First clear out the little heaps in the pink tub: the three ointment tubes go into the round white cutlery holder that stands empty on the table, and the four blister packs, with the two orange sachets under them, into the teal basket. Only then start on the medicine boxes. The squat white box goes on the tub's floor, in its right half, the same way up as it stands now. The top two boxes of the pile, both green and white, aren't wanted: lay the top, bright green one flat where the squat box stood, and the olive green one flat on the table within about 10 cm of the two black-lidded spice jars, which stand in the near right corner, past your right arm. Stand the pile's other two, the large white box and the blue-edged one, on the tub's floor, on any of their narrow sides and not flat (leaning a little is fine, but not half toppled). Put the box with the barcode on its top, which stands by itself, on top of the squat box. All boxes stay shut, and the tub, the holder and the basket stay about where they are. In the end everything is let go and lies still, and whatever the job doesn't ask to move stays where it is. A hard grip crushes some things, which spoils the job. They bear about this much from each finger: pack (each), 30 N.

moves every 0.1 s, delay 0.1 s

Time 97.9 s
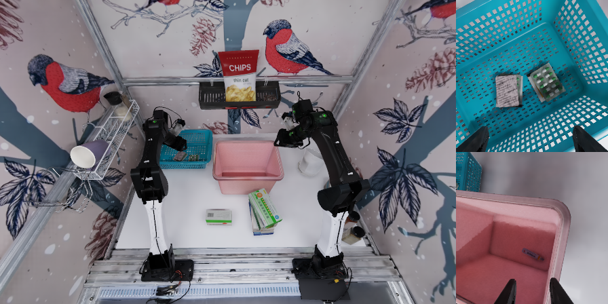C549 R555654393466587535594530519029 L435683419522589541588500453077

R481520504505477485500
R481523506504477485500
R481524507504477485500
R482527506504477485500
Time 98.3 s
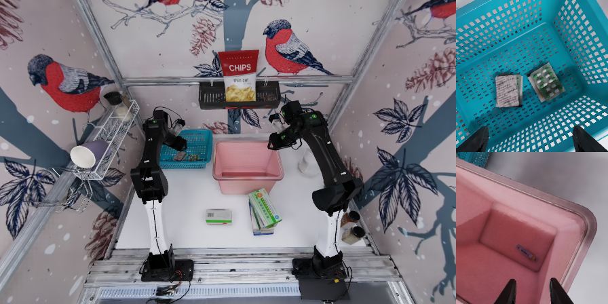C549 R548657392469589533589516542029 L435683419522589541588500453077

R483529505503477484500
R485532505502476484500
R485537506501476484500
R487540506500476484500
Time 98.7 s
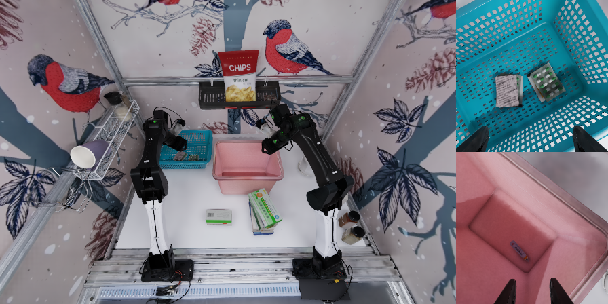C549 R542661391474592530578502563029 L435683419522589541588500453077

R487539505500476484500
R488543504498476484500
R489548503497476484500
R492553501495476484500
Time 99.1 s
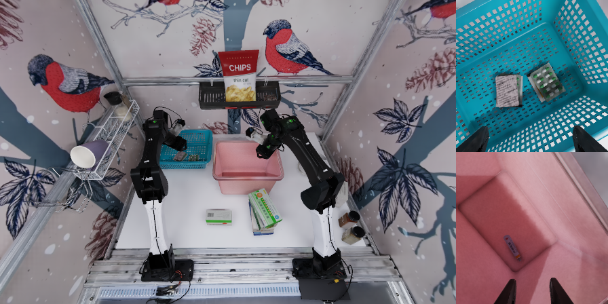C549 R537669390480595525560491580029 L435683419522589541588500453077

R495554500494477484500
R497555500492478486500
R499558499491479486500
R503560496489481487500
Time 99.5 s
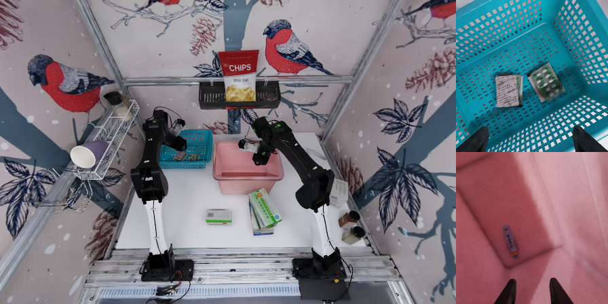C549 R535681388489598516539490591029 L435683419522589541588500453077

R506560493487483488500
R508556492487486490500
R510551491488489491500
R510543491489492493500
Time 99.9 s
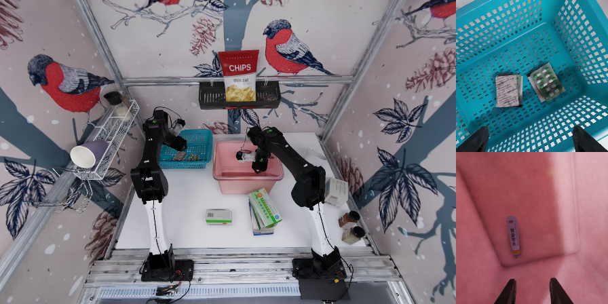C549 R537694385497600504523497597029 L435683419522589541588500453077

R509537492490495494500
R509533493491496495500
R510533493491497495500
R509530494492498496500
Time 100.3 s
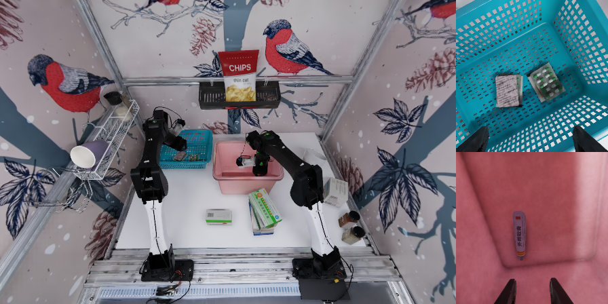C549 R538701383501600498517502598029 L435683419522589541588500453077

R508528495493499496500
R508527495493499496500
R508527494493499496500
R508525495493500496500
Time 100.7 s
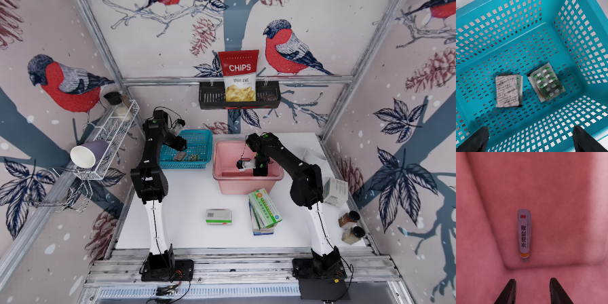C549 R539703381503600495515504599029 L435683419522589541588500453077

R508526494493500496500
R509526494493500496500
R508524494493500496500
R507521496494500497500
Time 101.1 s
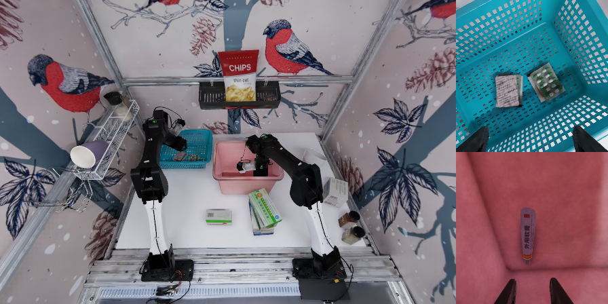C549 R540706380504600493515506599029 L435683419522589541588500453077

R506519498495500497500
R506519498495500497500
R506519498495500497500
R506519498495500497500
R506516498496501498500
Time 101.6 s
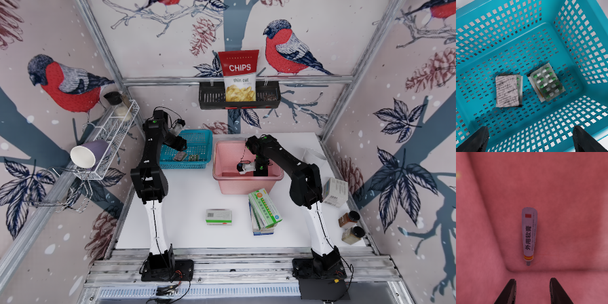C549 R540707379505599491514508599029 L435683419522589541588500453077

R505509498497501499500
R503503499
hold
hold
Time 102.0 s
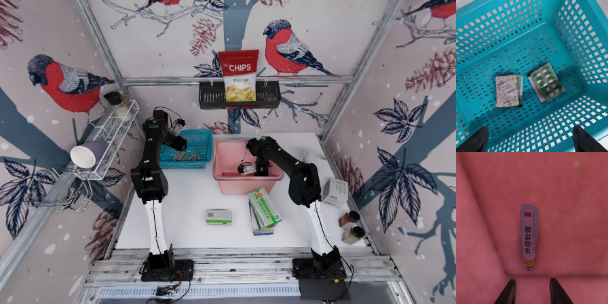C549 R542711379507599488515511598029 L435683419522589541588500453077

hold
R497506499499500501500
R496512499499501503500
R496518498497502503500
R496521497496502504500
R497518498497502504500
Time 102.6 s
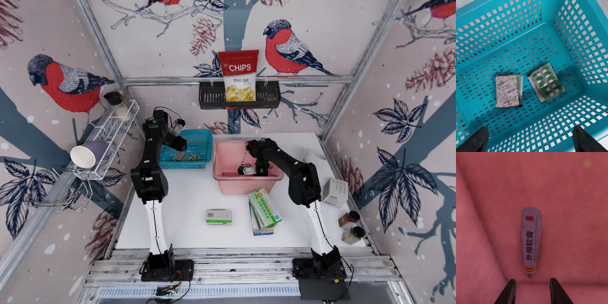C549 R541714378506599486515512598029 L435683419522589541588500453077

R498517497497502503500
R498512498498502503500
R497508499
R497506499
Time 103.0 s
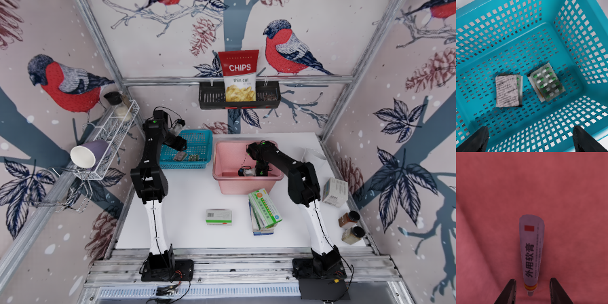C549 R542719378505599484516515597029 L435683419522589541588500453077

R497505499
R497505499
R497505499
R498505498
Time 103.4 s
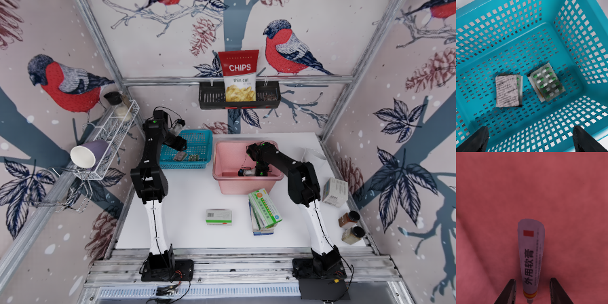C549 R542720378504599484517515597029 L435683419522589541588500453077

R498505497
R498504497
R498503497
R498503497499501501495
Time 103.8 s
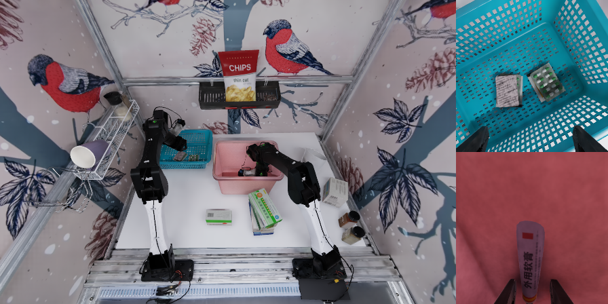C549 R542721378504599484516515597029 L435683419522589541588500453077

R498503497499501501495
R498503497499501501494
R499502496498501501494
R499502496498501500494
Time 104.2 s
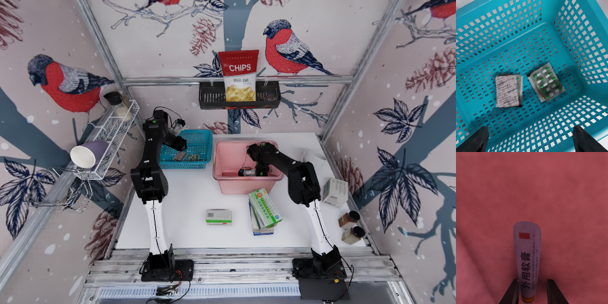C549 R542721378503599485517514598022 L435683419522589541588500453077

R499501494498501500494
R499501494497501500494
R500501494497501500494
R498495496499500501494
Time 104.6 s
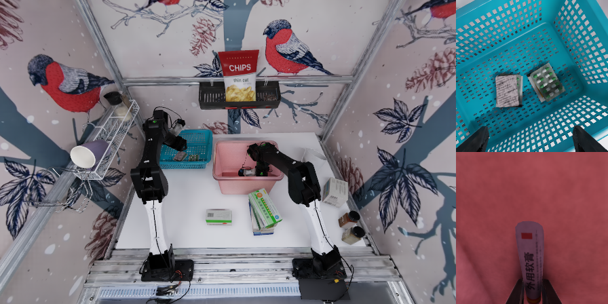C549 R542721379503599485517514598014 L435683419522589541588500453077

R497489498501499501495
R486486506506498507495
R476484513510497513507
R469482516513496518500
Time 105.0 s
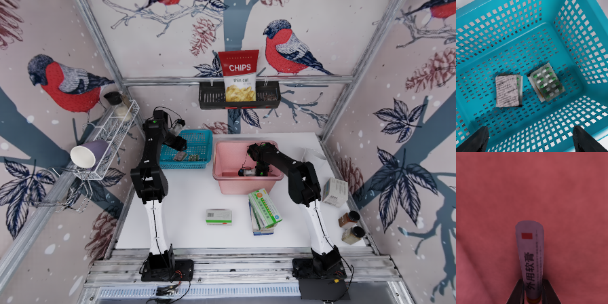C549 R541721379502599485517514598014 L435683419522589541588500453077

R463480520515496522500
R461480521516495523500
R460479522516495524500
R460480521515495525500
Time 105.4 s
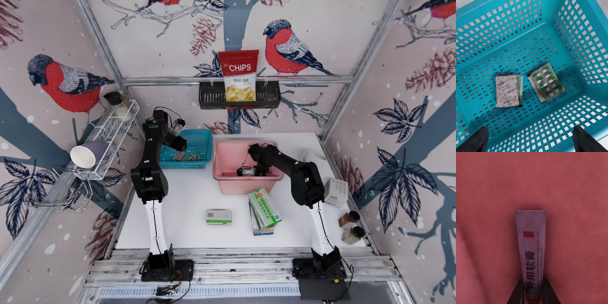C549 R536721379488599490514511598014 L435683419522589541588500453077

R460480521515496525500
R462481519514496525500
R464482518513497523500
R471482517512497519500
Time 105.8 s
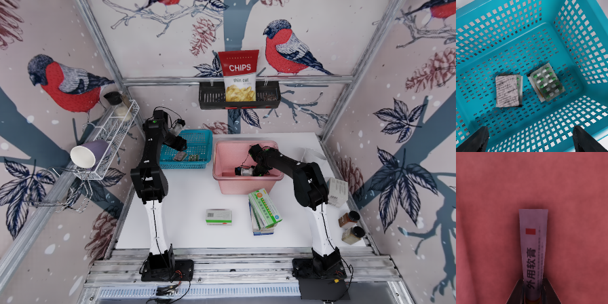C549 R528721381470595496511507599014 L435683419522589541588500453077

R475483516511498517500
R478485514510498515500
R482485513508499512500
R485488512507499510500
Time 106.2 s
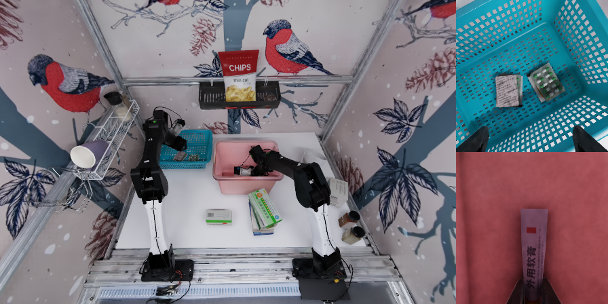C549 R523721381458591499508505600014 L435683419522589541588500453077

R487490510507500508500
R489491509506500506500
R490493508505500504500
R490495507504500503500
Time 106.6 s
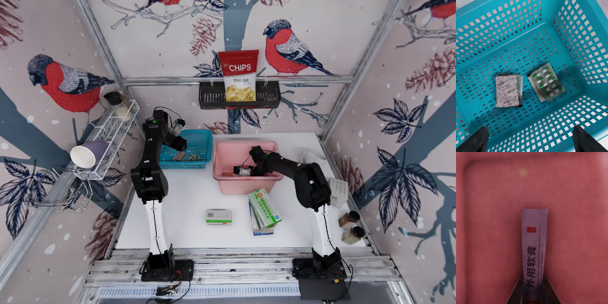C549 R521721382453588501508503600014 L435683419522589541588500453077

R491495507504500503518
R491495507504500503518
R492495507504500502511
R493495507504500502500
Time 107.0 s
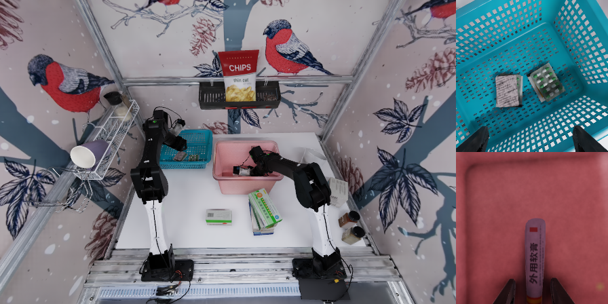C549 R520721382452588501508503600031 L435683419522589541588500453077

R493495507504500502500
R493495507504500502500
R494495507504500501500
R496495506503500501500
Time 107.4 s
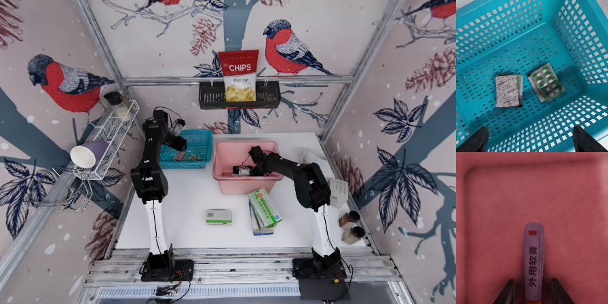C549 R519720382452588502507502600031 L435683419522589541588500453077

R498496505
R499496505
R499497504
R500497504
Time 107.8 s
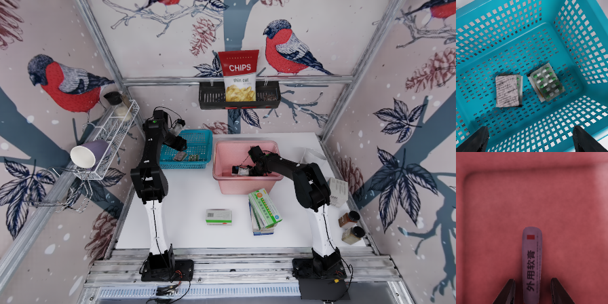C549 R518720383451587503507501600031 L435683419522589541588500453077

R500497503
R500498503
hold
hold
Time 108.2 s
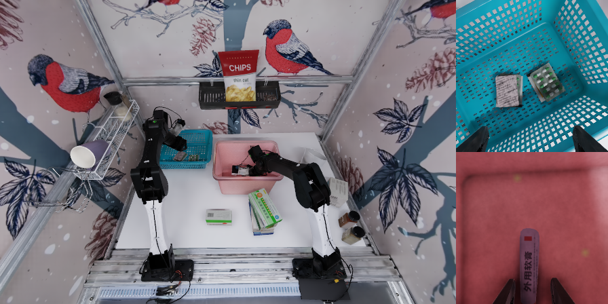C549 R518719384451587503507500600031 L435683419522589541588500453077

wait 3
R504502497498501498500
R508503495497501497500
R509504494496502497500
R509504494496502497500
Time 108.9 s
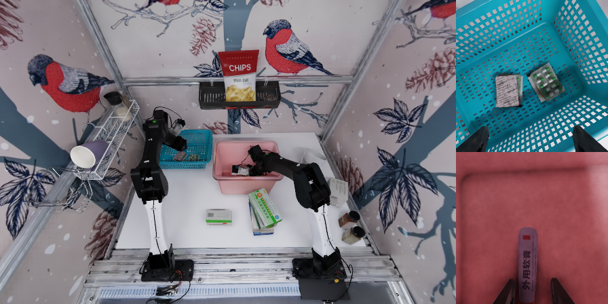C549 R519720384452588504508500600031 L435683419522589541588500453077

R507506495497501498500
R506507496497501498500
R505507496497501499500
R504506496
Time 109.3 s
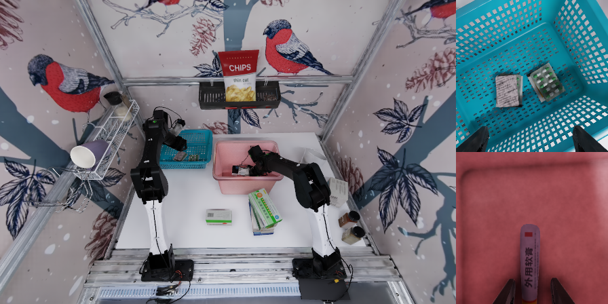C549 R519720383453588503508501600031 L435683419522589541588500453077

R504505496
R504504496
R504504496498501499495
R504503496498500499495
R504503496498500499494
